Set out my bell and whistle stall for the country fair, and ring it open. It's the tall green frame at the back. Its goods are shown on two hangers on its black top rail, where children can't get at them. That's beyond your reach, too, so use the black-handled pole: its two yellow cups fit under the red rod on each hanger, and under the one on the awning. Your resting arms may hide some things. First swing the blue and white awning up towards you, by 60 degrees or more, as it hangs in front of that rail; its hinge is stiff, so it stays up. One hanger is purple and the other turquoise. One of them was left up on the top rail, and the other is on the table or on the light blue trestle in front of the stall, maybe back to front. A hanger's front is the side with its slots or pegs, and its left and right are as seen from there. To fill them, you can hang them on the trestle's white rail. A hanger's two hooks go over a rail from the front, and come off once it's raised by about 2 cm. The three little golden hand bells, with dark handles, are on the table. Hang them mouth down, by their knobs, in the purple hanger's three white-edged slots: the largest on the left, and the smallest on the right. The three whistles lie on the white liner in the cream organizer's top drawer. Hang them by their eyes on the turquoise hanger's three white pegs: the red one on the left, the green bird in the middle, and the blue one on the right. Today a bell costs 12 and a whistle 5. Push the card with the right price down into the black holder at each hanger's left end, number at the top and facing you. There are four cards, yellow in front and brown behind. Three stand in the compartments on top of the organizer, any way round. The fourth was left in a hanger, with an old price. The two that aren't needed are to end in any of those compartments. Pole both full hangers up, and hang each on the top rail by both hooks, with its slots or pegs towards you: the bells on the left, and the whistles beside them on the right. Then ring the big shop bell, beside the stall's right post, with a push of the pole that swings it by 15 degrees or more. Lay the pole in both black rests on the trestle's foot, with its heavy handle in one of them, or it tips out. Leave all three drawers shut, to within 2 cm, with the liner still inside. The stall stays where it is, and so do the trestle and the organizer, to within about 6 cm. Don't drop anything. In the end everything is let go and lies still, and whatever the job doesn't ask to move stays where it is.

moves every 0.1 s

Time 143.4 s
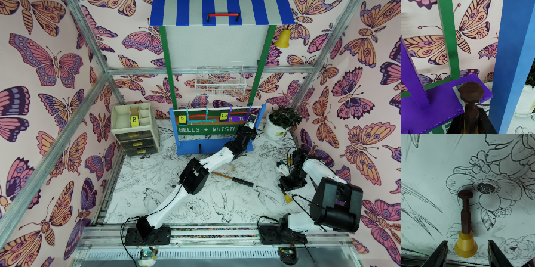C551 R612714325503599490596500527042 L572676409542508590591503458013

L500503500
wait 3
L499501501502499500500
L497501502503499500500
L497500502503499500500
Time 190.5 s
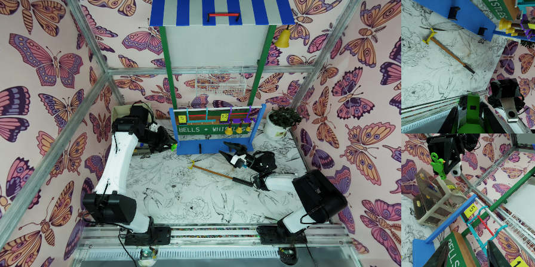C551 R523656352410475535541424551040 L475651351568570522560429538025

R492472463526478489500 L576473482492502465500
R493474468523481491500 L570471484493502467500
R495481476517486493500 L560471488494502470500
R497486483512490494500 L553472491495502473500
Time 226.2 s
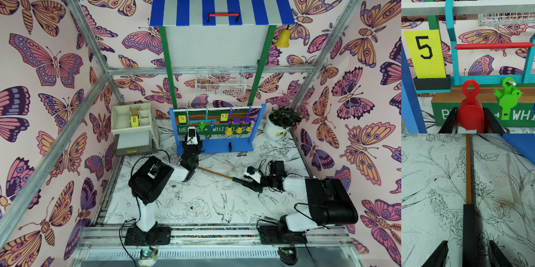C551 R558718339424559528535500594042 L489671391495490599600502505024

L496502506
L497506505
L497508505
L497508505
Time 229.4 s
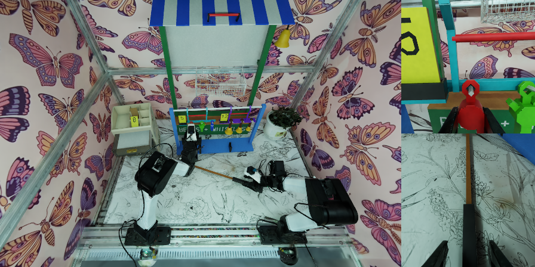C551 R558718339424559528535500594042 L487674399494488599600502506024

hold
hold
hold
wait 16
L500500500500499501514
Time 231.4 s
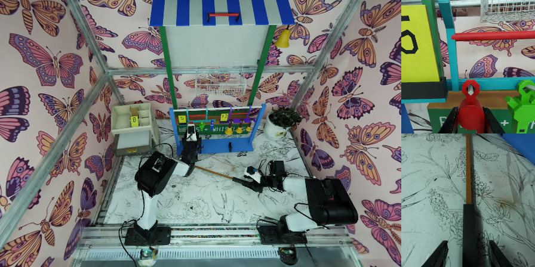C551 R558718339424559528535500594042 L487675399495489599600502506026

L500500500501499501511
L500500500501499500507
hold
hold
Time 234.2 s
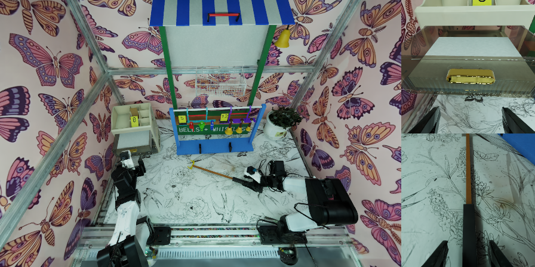C551 R558718339424559528535500594042 L415683354479528594598500522065

L491485542503505501500
L497483547505505501500
L498478551507504502500
L497476550507503502500
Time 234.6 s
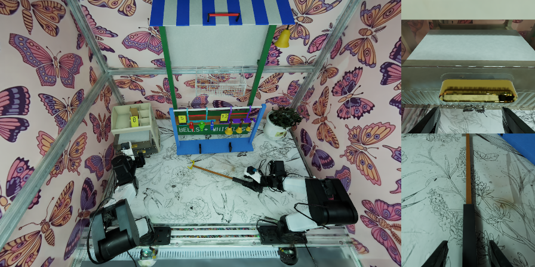C551 R558718339424559528535500594042 L413686368483533593598499518065

L496476546507502502500
L495477537507501502500
L496478531507500502500
L498479526507500501500
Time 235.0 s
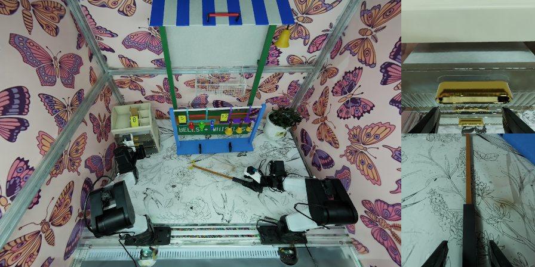C551 R558718339424559528535500594042 L411686379485532593599500516065

L498479525507500501500
L499479518507500501500
L500479512506500501500
L501480500506500500500
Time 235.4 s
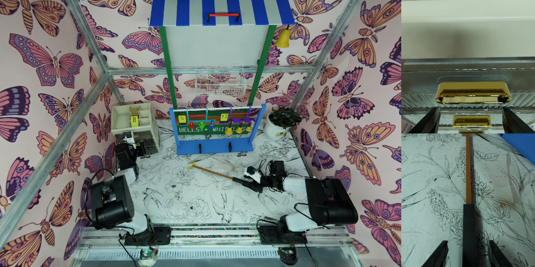C551 R558718339424559528535500594042 L411686382484532594599501516065

L502481492505500500500
L503482487505500500500
L504483482505500500500
L503487487504500500500
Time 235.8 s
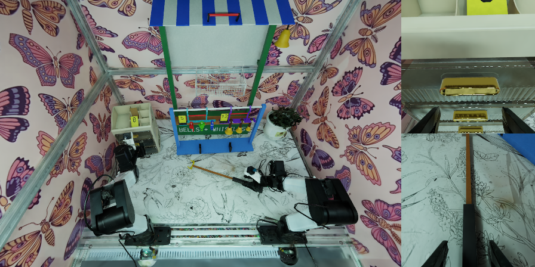C551 R558718339424559528535500594042 L411684380484529594599501516065

L502490493503500500500
L501490497
L501490497
L501490498
L501490498
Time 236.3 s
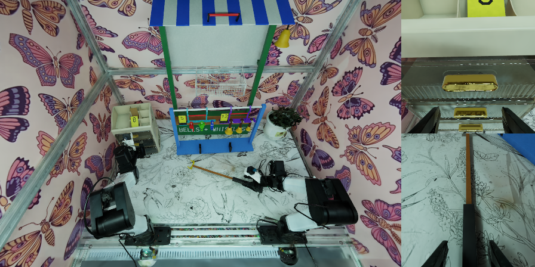C551 R558718339424559528535500594042 L412683378484528594599501516065

L501492498
L501495498
hold
hold
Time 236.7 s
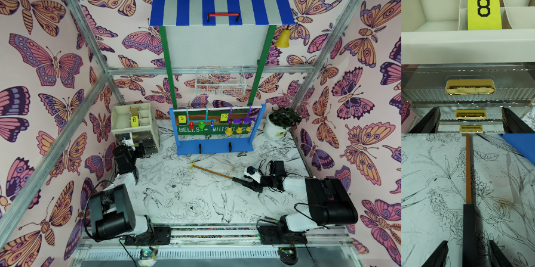C551 R558718339424559528535500594042 L412681378484527595599501517065

hold
hold
R498504505501500498500 L508493495503505498500
R496508509501501495500 L515485489507510497500
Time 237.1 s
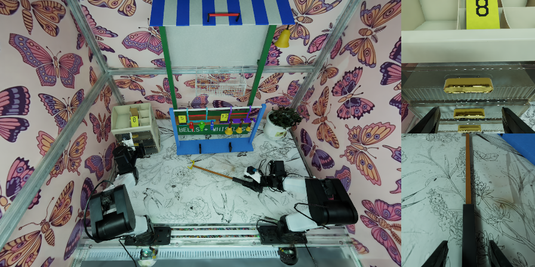C551 R558719339424559528534500594042 L413680377486526596599500515065

R494515507500500495500 L521470475513516497500
R493519504498500496500 L526456465519519497500
R496514504 L528442453525522498495
R498508504 L531432447528524498495
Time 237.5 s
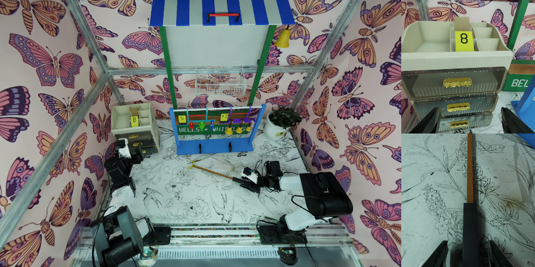C551 R556723339426562526533500594042 L417668364500508600600495500062

R499503503 L530433445528523499490
R499503502 L531437445526523501490
R499504500 L527452454521520501492
R499504500 L523463462516517501500
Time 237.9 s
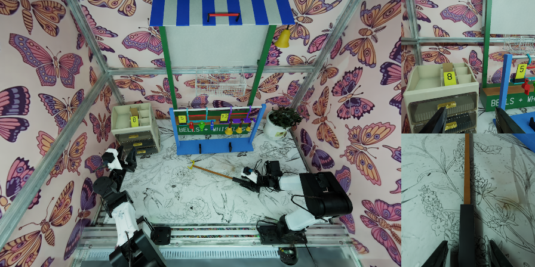C551 R556723340426562527534499594042 L422649347516480597599499484051

R500504499 L517477474510513500500
R500503499 L512484482507509499500
L508491490504506499500
L505494495502504499500
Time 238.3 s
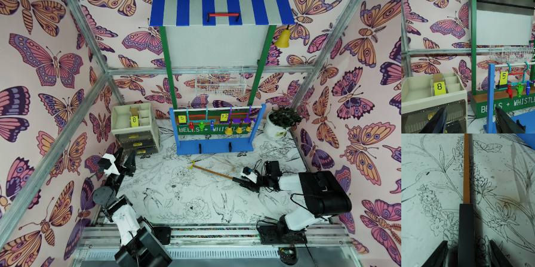C551 R556724340427562527534499594042 L426644341524473593597501475050

L502497499
hold
L498500501
L497501502
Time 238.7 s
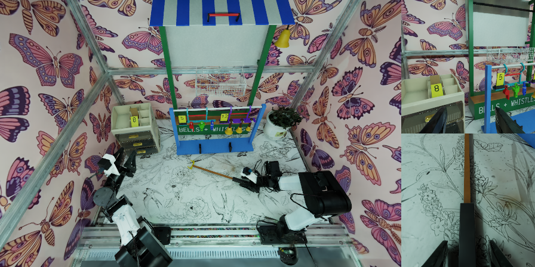C551 R556724340427562527534499594042 L427644340526473593596501473050

L497501502
L498500501
L498500501
L498500501
L498500501
hold
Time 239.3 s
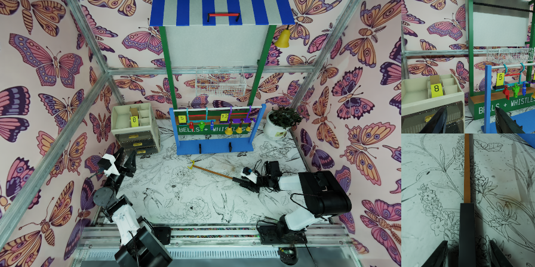C551 R556724340427562527534499594042 L427644340526473593596501473050

hold
hold
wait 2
R500500500500500500460
R500500500500500500460
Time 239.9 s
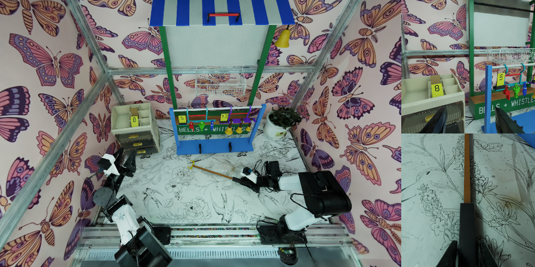C551 R556724340427562527534499594019 L426644340526473593596500473050

R500500500500500500479
R500500500500500500484
R500500500500500500484
R500500500500500500484
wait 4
R501495501500501502490
R502490503499503504490
R499484500499505505490
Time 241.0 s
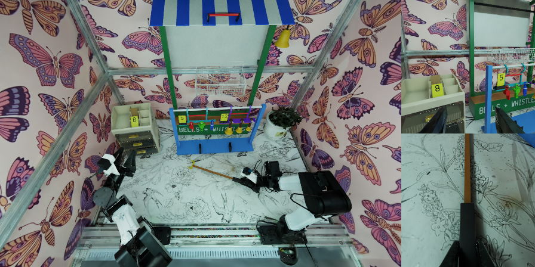C551 R556724340427562527534500594017 L426644340526473593596500474050

R495478497500507506490
R490474493501509505490
R486473492501510504490
R484474493502511503490
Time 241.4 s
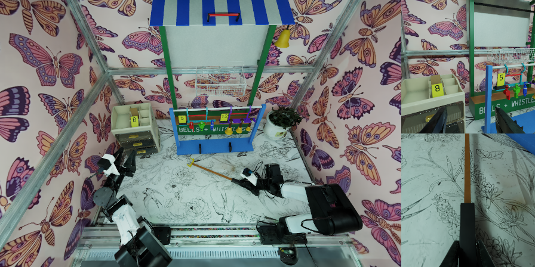C551 R553718335427561531541503591017 L426644340526473593596500474050

R486474495502513503490
R488475496502514502490
R489475497502515503490
R490476497503516503490
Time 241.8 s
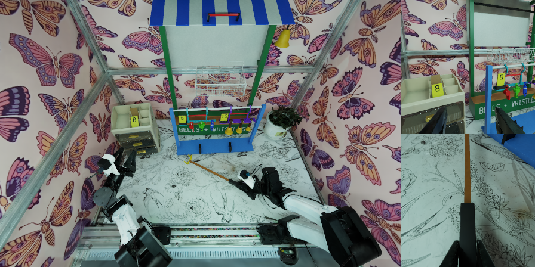C551 R548712330429559538548501588017 L426644340526473593596500474050

R492479495502516503490
R493480495502516503490
R495480496503516504490
R496481497504517504490
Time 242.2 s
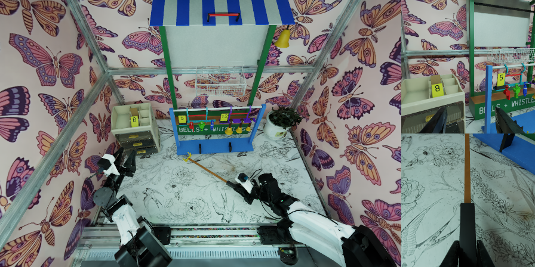C551 R544708326431557544555501584017 L426644340526473593596500474050

R498481498504517504490
R499481499504517505490
R501480501505517506490
R502481501506516506490
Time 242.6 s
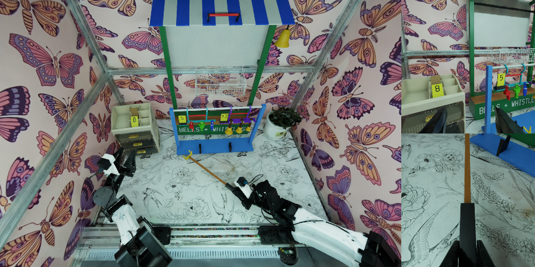C551 R541705321434555551561500579017 L426644340526473593596500474050

R502481502506516506490
R503481503506516507490
R503480503507517507490
R504480503507517508490
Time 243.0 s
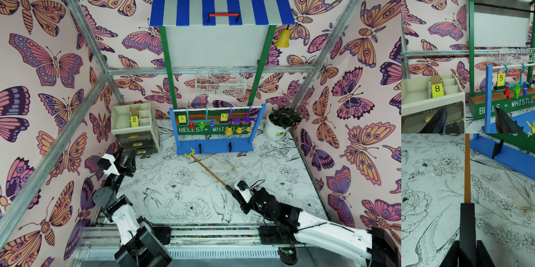C551 R540703316438552559568498573017 L426644340526473593596500474050

R505479504507517509490
R507479506507518509490
R508480506507518509490
R508480505508518510490
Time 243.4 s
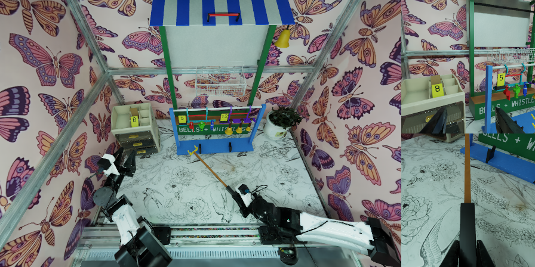C551 R540701314441547566574498567017 L426644340526473593596500474050

R509480505508518510490
R511481506508519510490
R513481507508519511490
R515483508508520511490
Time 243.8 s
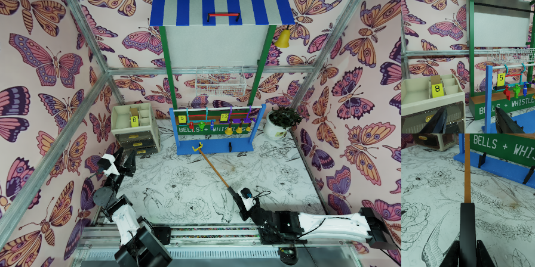C551 R541699312446541573580498560017 L426644340526473593596500474050

R516484508508521511490
R517485509508522510490
R519485509508523510490
R520484512509524511490
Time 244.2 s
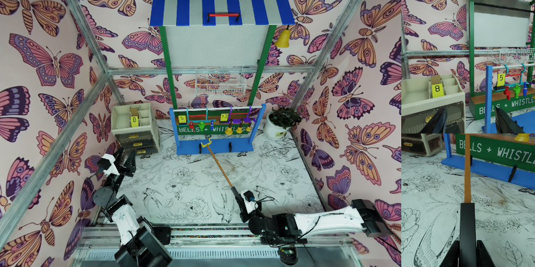C551 R544700312454537581586497550017 L426644340526473593596500474050

R520482514510525511490
R520480518510525511490
R519478520510525512490
R517476522510524512490
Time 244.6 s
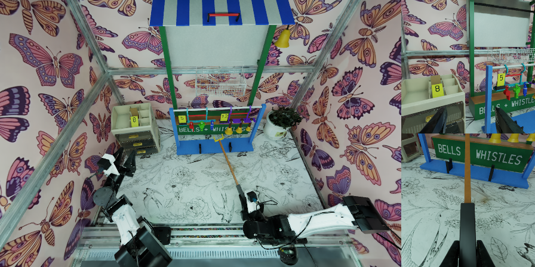C551 R550701315471532590595495532017 L426644340526473593596500474050

R517477523510523510490
R514478523509520509490
R511478521509517509490
R506478519508513509490
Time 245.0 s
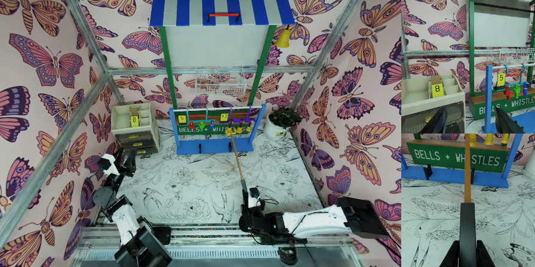C551 R554701321486529595599495516017 L426644340526473593596500474050

R504479516508510508490
R503481515507508506490
R503485514507507504490
R503486513506505503490
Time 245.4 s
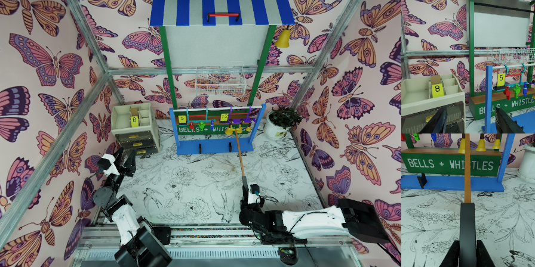C551 R555699324489526596599498511017 L426644340526473593596500474050

R501487513505504504490
R500487513504503504490
R498486513504503505490
R498487513504502504490
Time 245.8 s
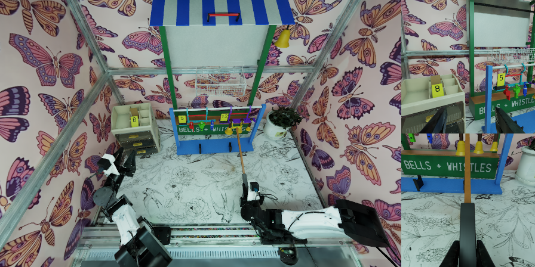C551 R555699327492524597600497509017 L426644340526473593596500474050

R498488514504502504490
R501490514504503504490
R502490514503503504490
R501489511503503504490
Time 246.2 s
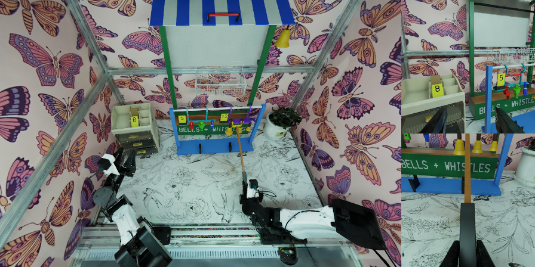C551 R556700331493525597600496508017 L426644340526473593596500474050

R500488507503502505490
R499488505504502504490
R500488504504502504490
R501489504504503504490
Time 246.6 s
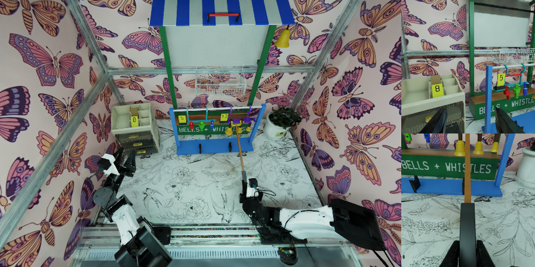C551 R555699331492524597600496509017 L426644340526473593596500474050

R502489504503503504490
R502491503503503504490
R502492503502503503490
R501494502502502502490
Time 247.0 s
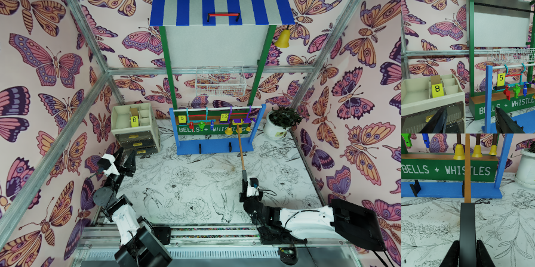C551 R556698332493523597600498508017 L426644340526473593596500474050

R502495501
R501496501
R500497501
hold
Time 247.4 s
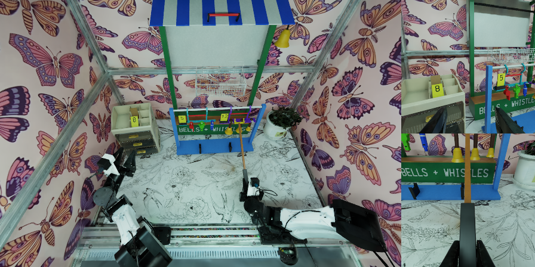C551 R556697332494521597600499507017 L426644340526473593596500474050

hold
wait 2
R496498503500499501490
R494497507
R493497511
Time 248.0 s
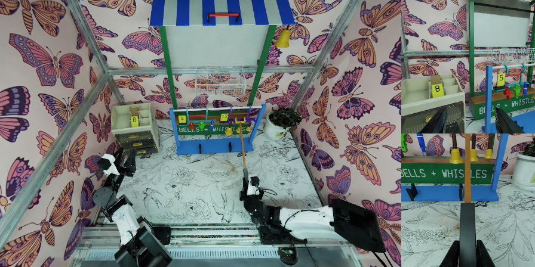C551 R557697333496521598600499505017 L426644340526473593596500474050

R491497512500497501490
R491497508500496502490
R491498507499496501490
R491499507499496501490
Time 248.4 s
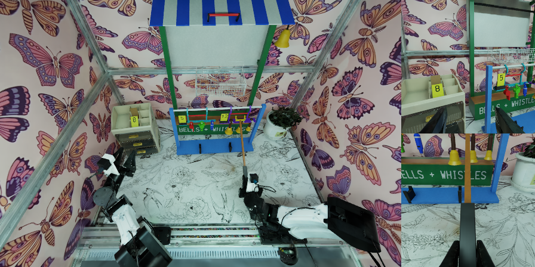C551 R556696336497521598600498504017 L426644340526473593596500474050

R492500509499497500490
R493499509499497500490
R493496509500497501490
R493495507500497502490
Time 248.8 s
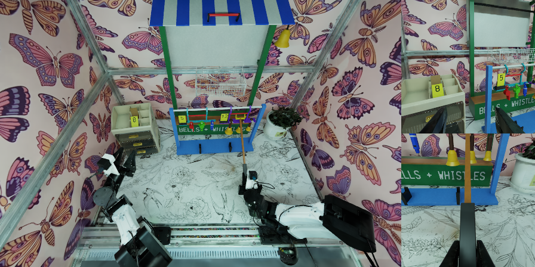C551 R557696339498522598600497503017 L426644340526473593596500474050

R493497503500496502490
R493499501499496502490
R493500500499496502490
R494500500499497502490
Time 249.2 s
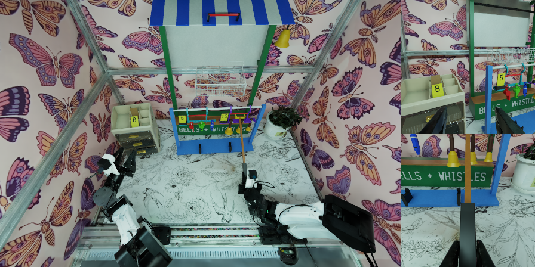C551 R556695340497522598600498503017 L426644340526473593596500474050

R494500500499497502490
R495500500
R496500500
hold
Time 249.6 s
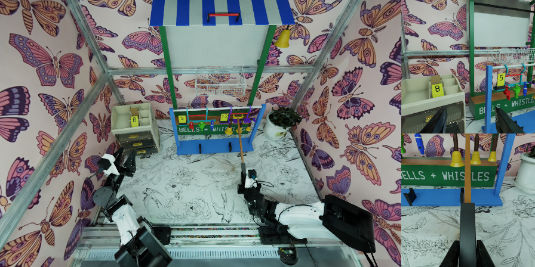C551 R555695340495522597600498506017 L426644340526473593596500474050

hold
hold
hold
hold
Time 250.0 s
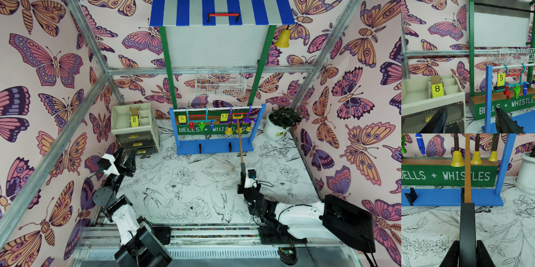C551 R555695340494522597600499506017 L426644340526473593596500474050

hold
hold
R501498500500500498490
R502496500500501497490
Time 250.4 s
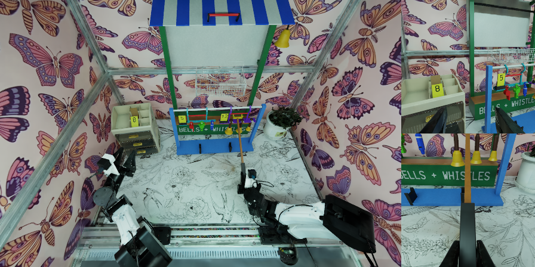C551 R555695340494522597600499506017 L426644340526473593596500474050

R501493499
R501493498499500497490
R502493497499500497490
R503494497499501497490
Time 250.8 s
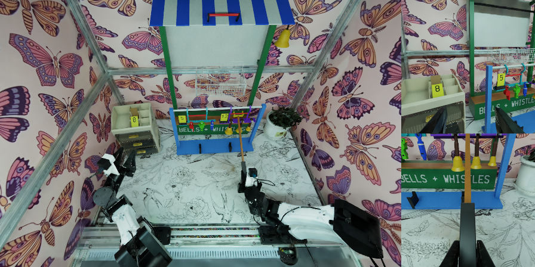C551 R554692340494522597600500506017 L426644340526473593596500474050

R502496497499501497490
R502497497499500497490
R502496496
R502496496
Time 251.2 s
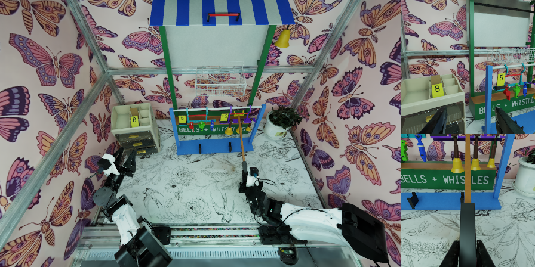C551 R555690340495523597600499506017 L426644340526473593596500474050

R500496496498500498490
R500495496
R500493496499500500490
R500491496500500501490
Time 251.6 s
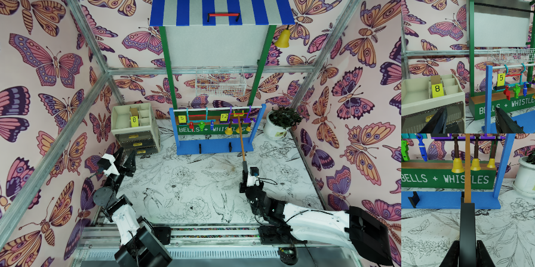C551 R555688339494525597600499507017 L426644340526473593596500474050

R499493497
R499494498
R498495499
R499495500
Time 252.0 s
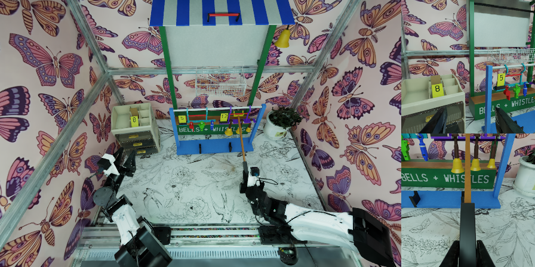C551 R555688338494525597600499507017 L426644340526473593596500474050

R499495500
R499495500
R499495500
R499495500
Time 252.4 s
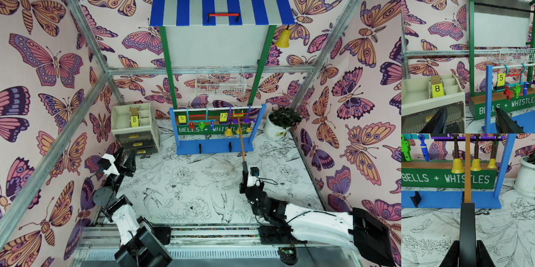C551 R555687338493525597600499507017 L426644340526473593596500474050

R500496500
R501497501
R502499501
R501499501
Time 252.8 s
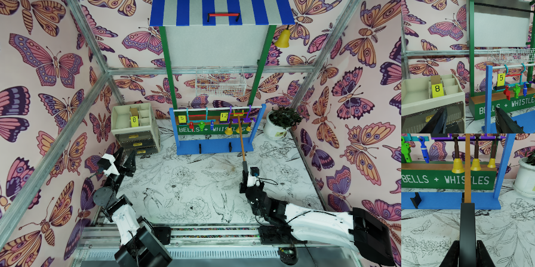C551 R555687338494524597600499507017 L426644340526473593596500474050

hold
hold
hold
hold
hold
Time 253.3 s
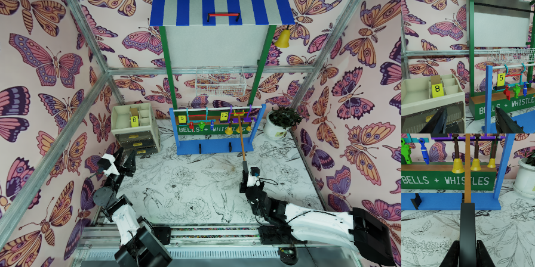C551 R555686338494524597600500507017 L426644340526473593596500474050

hold
hold
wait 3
R501499497501501499490
R503497495503503498490
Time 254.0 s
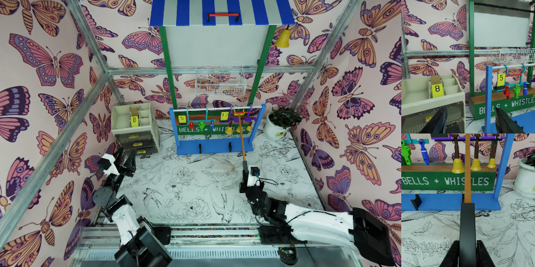C551 R555686338494524597600500506017 L426644340526473593596500474050

R503496493504503497490
R502496492504503497490
R503498491503503496490
R504500490502503495490
